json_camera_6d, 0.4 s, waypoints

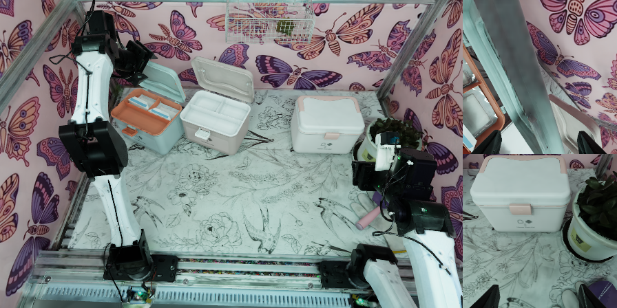R 368 29 739, 3 -36 93, 100 2 -2, 70. L -259 -276 861, 36 -14 92, 55 -77 -33, 65. Camera 842, -1 -56 -83
{"right": {"position": [0.368, 0.029, 0.739], "rotation": [0.011, -0.931, -0.364, 1.000, 0.021, -0.023], "gripper": 0.070}, "left": {"position": [-0.259, -0.276, 0.861], "rotation": [-0.752, -0.628, 0.199, 0.552, -0.765, -0.330], "gripper": 0.065}}

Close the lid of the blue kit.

{"right": {"position": [0.368, 0.029, 0.739], "rotation": [0.012, -0.932, -0.363, 0.999, 0.022, -0.023], "gripper": 0.070}, "left": {"position": [-0.251, -0.280, 0.881], "rotation": [-0.759, -0.623, 0.191, 0.549, -0.769, -0.327], "gripper": 0.048}}
